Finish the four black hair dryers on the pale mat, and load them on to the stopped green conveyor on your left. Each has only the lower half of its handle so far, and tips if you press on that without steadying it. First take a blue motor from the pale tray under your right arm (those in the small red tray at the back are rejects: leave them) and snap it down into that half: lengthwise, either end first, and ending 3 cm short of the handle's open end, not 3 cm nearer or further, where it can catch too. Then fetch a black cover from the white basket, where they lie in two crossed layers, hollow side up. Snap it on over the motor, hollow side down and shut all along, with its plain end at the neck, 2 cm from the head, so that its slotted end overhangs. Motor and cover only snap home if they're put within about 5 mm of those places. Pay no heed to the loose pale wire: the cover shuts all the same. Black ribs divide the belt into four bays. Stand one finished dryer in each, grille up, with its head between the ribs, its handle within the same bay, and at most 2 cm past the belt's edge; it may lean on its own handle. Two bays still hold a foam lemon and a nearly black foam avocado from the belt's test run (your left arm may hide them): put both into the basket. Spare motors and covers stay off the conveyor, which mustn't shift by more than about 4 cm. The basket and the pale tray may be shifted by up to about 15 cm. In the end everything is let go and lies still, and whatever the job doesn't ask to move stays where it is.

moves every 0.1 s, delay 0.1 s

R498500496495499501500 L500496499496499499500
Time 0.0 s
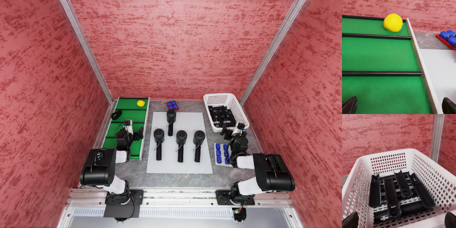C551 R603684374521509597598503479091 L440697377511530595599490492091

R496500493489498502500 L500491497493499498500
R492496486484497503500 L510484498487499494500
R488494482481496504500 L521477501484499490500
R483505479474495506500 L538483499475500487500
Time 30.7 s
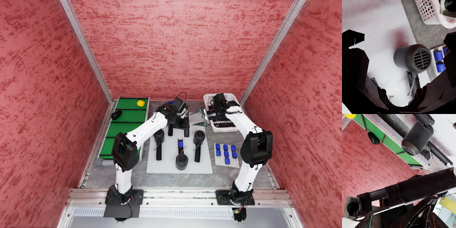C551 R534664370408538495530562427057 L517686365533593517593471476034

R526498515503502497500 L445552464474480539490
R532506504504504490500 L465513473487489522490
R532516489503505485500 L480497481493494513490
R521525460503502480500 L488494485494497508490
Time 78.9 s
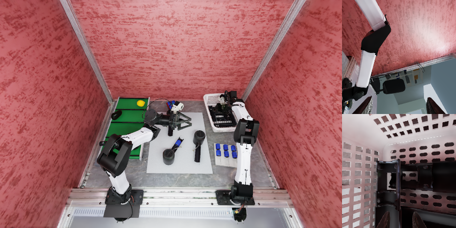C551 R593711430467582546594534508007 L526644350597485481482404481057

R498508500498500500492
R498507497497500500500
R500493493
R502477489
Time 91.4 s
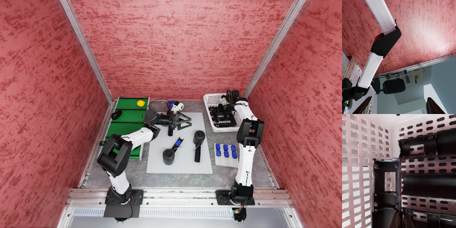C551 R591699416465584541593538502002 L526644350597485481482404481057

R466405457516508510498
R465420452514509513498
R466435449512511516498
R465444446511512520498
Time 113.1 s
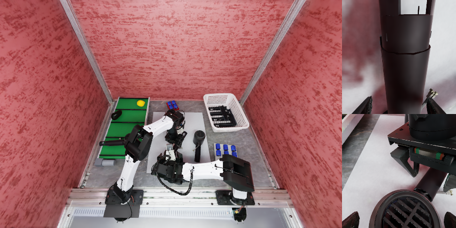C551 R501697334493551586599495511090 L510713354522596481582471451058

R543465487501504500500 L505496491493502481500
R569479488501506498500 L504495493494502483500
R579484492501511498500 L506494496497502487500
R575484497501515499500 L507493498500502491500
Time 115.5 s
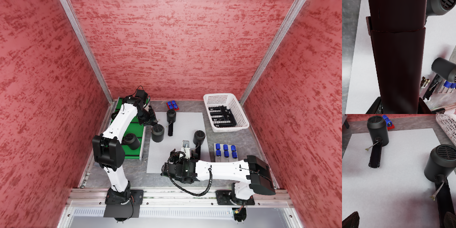C551 R521682331509550586600497491090 L469672373537590523582457537035

L422471537507443495490
R500501499 L419483535507443495490
L419502528507445494490
L421517522506447494490
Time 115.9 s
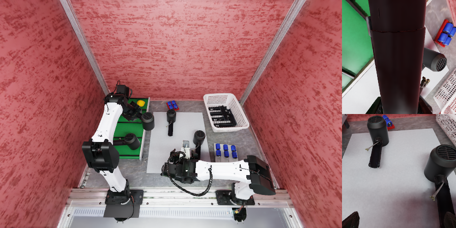C551 R521682331509550586600497491090 L448667379524589540554454570035

L430536511505452495490
R501501499 L437544505505457496490
R501502499 L456540502505469498490
R501502499 L469530504506478499490
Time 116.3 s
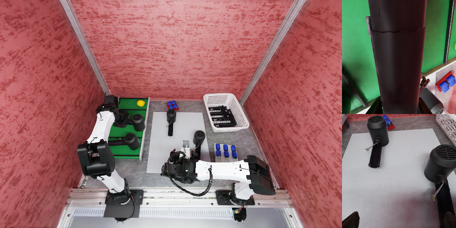C551 R521682331509550586600497491090 L428687374508591540512459591035

R501502499 L482508513509487501490
R502502499 L488493517510492502490
R502502500 L491484518510494503490
R502502500 L492484516509495503490
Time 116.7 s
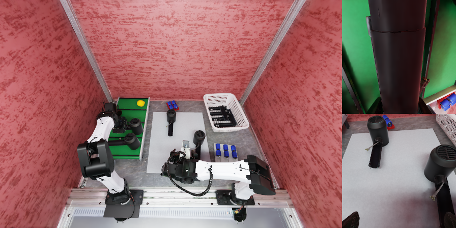C551 R521682331509550586600497491090 L426693373505591541504458591035

R501502500 L493486513507496503490
R500502499 L493487512507496503490
L494489511506497502490
L495491508504498502490
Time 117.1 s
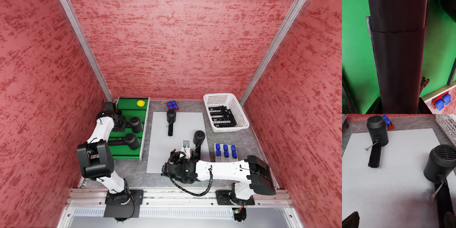C551 R522682331509550586600497491090 L425691375504589545502455589035

L497493506503499501490
L499495504
L499496503
L500496503
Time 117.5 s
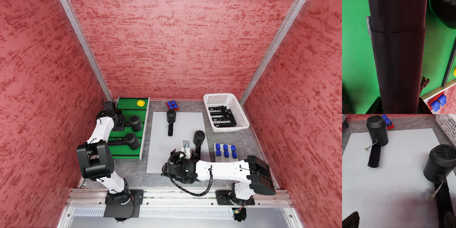C551 R522682331509550586600497491090 L424690376502588547502453588035

L500498502
hold
hold
hold
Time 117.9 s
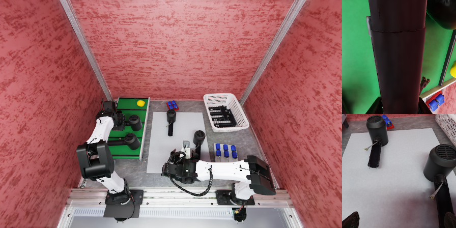C551 R522682331509550586600497491090 L424689377502588548502452588035

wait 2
R491495502489490503500 L501508501500500502490
R482490503479480508500 L501516503500501503490
R468482511478467514500 L501523502499501503490
R455478518481457518500 L502531498498501502490
R438484524493448518500 L503532495496501501490
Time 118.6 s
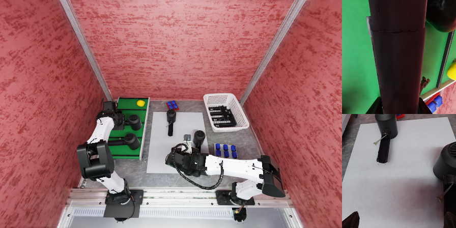C551 R519678337489565575599509507090 L423691378500586550503450586035

R424487529504443518500 L503530495496501501490
R419481533518442518500 L502523497496501500490
R418469537528443519500 L502520497497500500490
R425456540539447519500 L506518496496500500490
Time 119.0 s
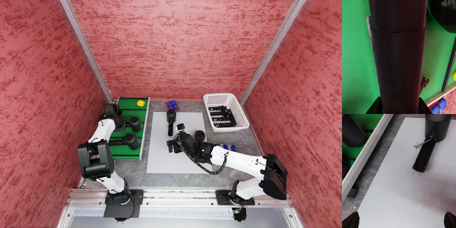C551 R504679350450559563585520549090 L423693378499586551503449586035

R432445540547451520500 L510518495496500499490
R444442539553456519500 L509512495496501499490
R453440538557460517500 L507505496496501499490
R462440537561464515500 L500504493496500499526
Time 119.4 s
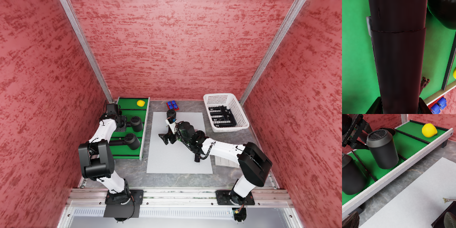C551 R492677363425536556562508578090 L425694378499586551503449586035

R470440535564467514500 L497504492495501499526
R479448533565471512500 L496495488495502499524
R485457531565474509500 L498490480494503499500
R492468529565477507500 L497483474493507502500
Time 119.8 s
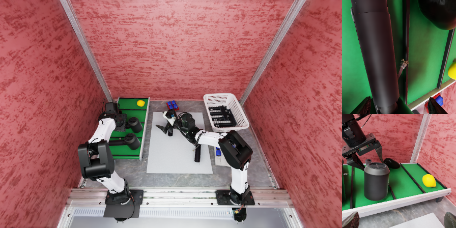C551 R485669381409500542539465585090 L424689379499585552504448585061

R497476528565479505500 L497479472493510504500
R504485528565482503500 L493489485490523510500
R509494529563485501500 L490502497488533514500
R512499523555489500500 L488515508486543519500
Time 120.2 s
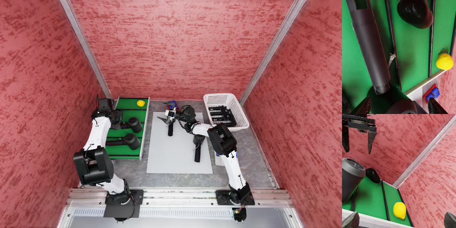C551 R487668396405479522530424558090 L420675378499583556521445581061

R513503518548491499500 L488527511484549521500
R507503505533493499500 L488531511485552522500
R502501496521494499500 L487528510487554521500
R499501491512495499500 L486527509489555521505
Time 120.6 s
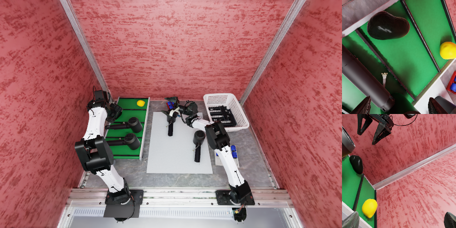C551 R492669403404474511528409531090 L413675388503586551565460564061

R496501491509495499500 L486528509490556521505
R496501493507496500500 L487532508490556520500
R497501494506497500500 L487535507491557519500
R497503495503497500500 L487537505492557518500
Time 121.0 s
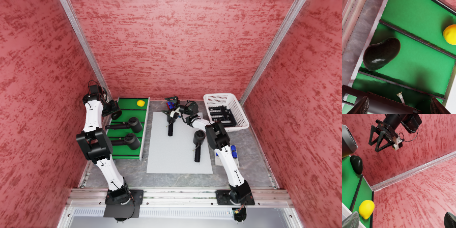C551 R491668402404473507528407526090 L405675397507587549595480522065

R497504496 L487539503493557518500
R498503498 L487540501494556517500
R498501499 L488541501495555515500
R498500499 L490541499495547512500
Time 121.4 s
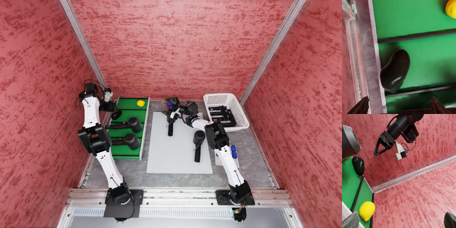C551 R491670401404474505527407525090 L398678404511588546596503472065

L492541497494540509500
L500538492492528504500
L505533491492518500500
L509530488491510496500
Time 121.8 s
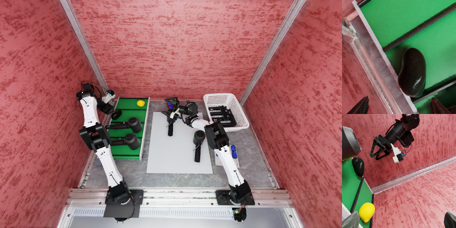C551 R491669401404473504527407524090 L394681406513589544583515446065

L508528489491506494500
L508529489491504494500
L508528490491503494500
L506527491491502494500
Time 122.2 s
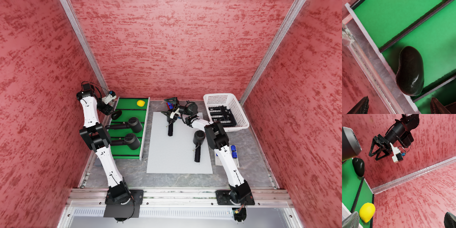C551 R491670401404474504527407525090 L395682406515589542580514442065

L504523493493501495500
L503515495495500497500
L501502498
L500496500
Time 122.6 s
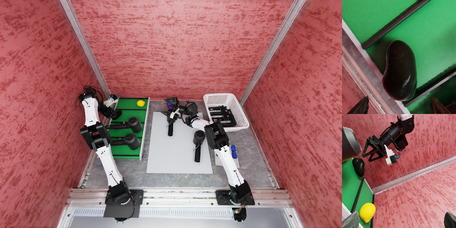C551 R491670401404474504527407525090 L396689404519591535580506440065

L500495501
L500495501
L500495501
L500495501
L499495501
L499496501
L499496501
L500496501
L499504508503499501500
L498512515504497502500
L501523515502497501500
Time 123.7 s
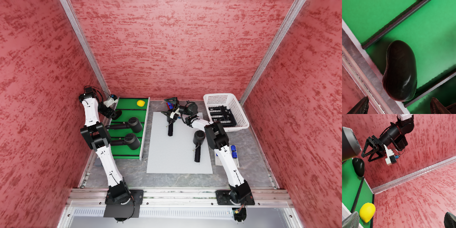C551 R491669401404473504527407525090 L395691405519591536580507441065

L502528513
L504527511501499502500
L505526508500500502500
L503513508
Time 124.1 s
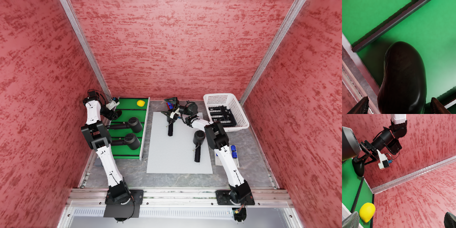C551 R491669401404473504527407525090 L396701406520591535581505442065

L500504506502500503500
L500501504
L500502501
hold
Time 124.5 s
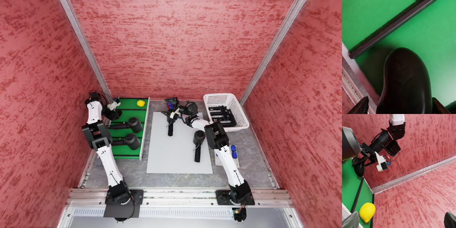C551 R491669401404473504527407525090 L396701408519591537581507442065

hold
L501500499499500501462
L501498500499500501462
L502498497499500500480
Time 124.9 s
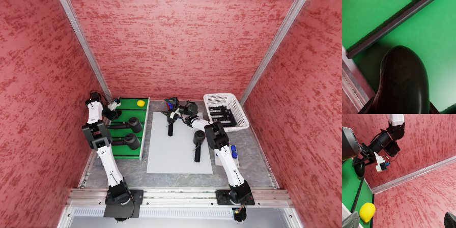C551 R491669401404473504527407525090 L396702408518591537581507442044

L502498495498500499484
L503485495498499497484
L504472495498498496484
L520460501499493488490
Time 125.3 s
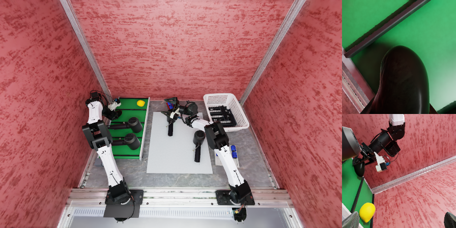C551 R491669401404473504527407525090 L397698407518592536582506443044

L535461505499489480490
L561472501493484467490
L580478498488481458490
L589484494482479452490
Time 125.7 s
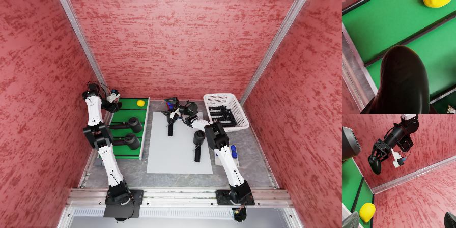C551 R491669401404473504527407525090 L409683410529586542589492454044

L589481493479478449490
L586471494478478449490
L583462494478478450490
L583454493476481450490
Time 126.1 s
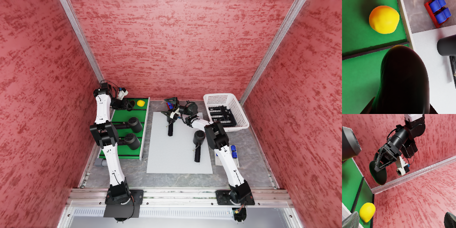C551 R491670401404473504527407525090 L434680408557575534582447480044

L583450492475483450490
L582452489474488451490
L580459483472493452490
L567473479474497459490
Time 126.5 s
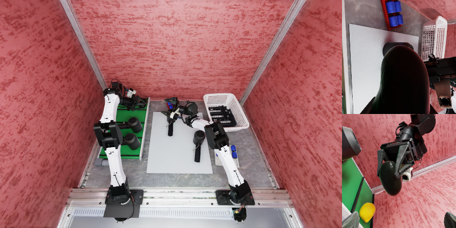C551 R491670401404473504527407525090 L461671403580553527553416511044

L555484477476500466490
L532488486486501477490
L514487497494500485490
L503485503500500491490
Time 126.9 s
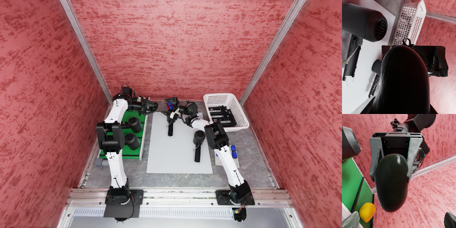C551 R491670401404473504527407525090 L475671396590539519532410530044

L500487502502501493490
L499489500502501495490
L499490500502501495490
L500492500502501497490
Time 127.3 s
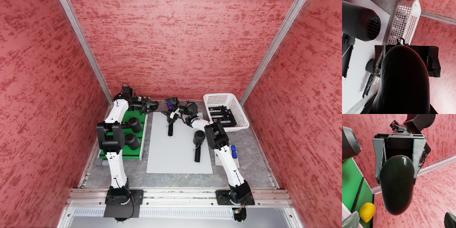C551 R491670401404473504527407525090 L476669397592534519528409531044

L499495500
L498498500
hold
hold
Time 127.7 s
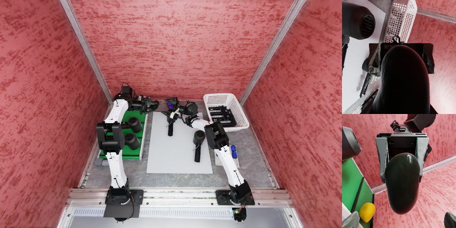C551 R491670401404473504527407525090 L476667396593532519526408530044

hold
hold
hold
hold
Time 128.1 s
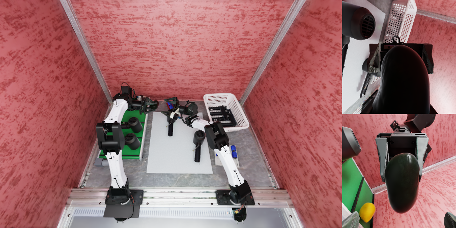C551 R491670401404473504527407525090 L476667397593532519526408529044

R492500502498501499500
R485501503497502499500
R477498503497502499500
R471494501
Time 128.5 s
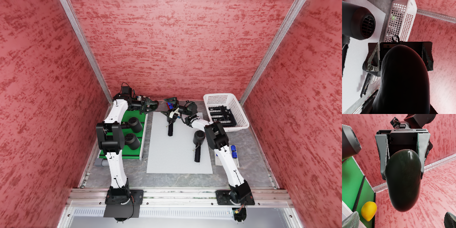C551 R488670402404474507526408528090 L476667396593532519526408529044

R469492500
R470492501501500500500
R475493502
R479494501502500500500
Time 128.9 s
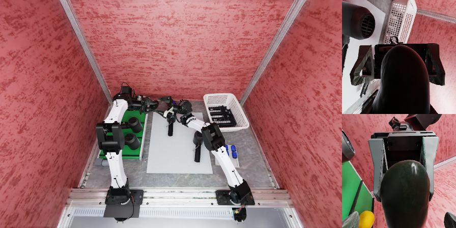C551 R479667402404474505527408527090 L476667396593532519526408529044

R487497501501500499485
R492498500501500500485
R496498499501500500491
R498498499
